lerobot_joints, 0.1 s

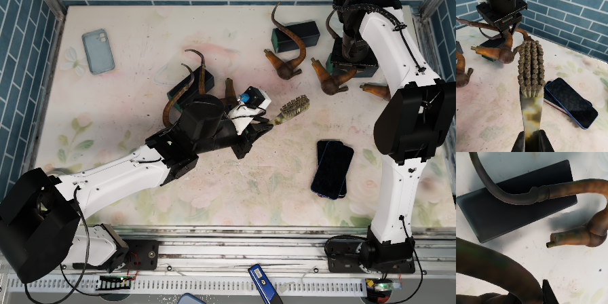R joints 9 132 123 -78 18 24, 464 -285 106, 10 -29 -95, -29 -92 25, 20. L joints -45 87 46 17 20 -1, 271 -48 175, 36 -85 -39, -88 -45 16, 14. Camera -30 22 843, 34 2 -94, 1 -100 -1
{"right_j1.pos": 8.6, "right_j2.pos": 131.7, "right_j3.pos": 123.3, "right_j4.pos": -77.7, "right_j5.pos": 18.0, "right_j6.pos": 23.8, "right_grip.pos": 21, "left_j1.pos": -44.8, "left_j2.pos": 87.1, "left_j3.pos": 46.1, "left_j4.pos": 16.9, "left_j5.pos": 20.0, "left_j6.pos": -1.3, "left_grip.pos": 15}

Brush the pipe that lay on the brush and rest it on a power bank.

{"right_j1.pos": 8.0, "right_j2.pos": 132.7, "right_j3.pos": 116.8, "right_j4.pos": -77.0, "right_j5.pos": 20.6, "right_j6.pos": 26.3, "right_grip.pos": 0, "left_j1.pos": -50.5, "left_j2.pos": 91.2, "left_j3.pos": 50.5, "left_j4.pos": 11.3, "left_j5.pos": 12.3, "left_j6.pos": 24.5, "left_grip.pos": 0}
